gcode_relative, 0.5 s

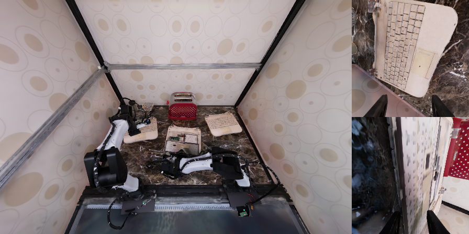R 215 34 41, 81 -19 -55, 54 -11 83, 34. L 365 347 156, 39 4 -92, -87 -31 -38, 60. Camera -74 93 799, 64 -4 -77, -6 -100 0

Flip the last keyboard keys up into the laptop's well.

T1 G91 G1 X7.9 Y-2.0 Z-3.4 A0.0 B0.0 C0.0 S33.9
T2 G91 G1 X0.0 Y0.0 Z0.0 A0.0 B0.0 C0.0 S60.2
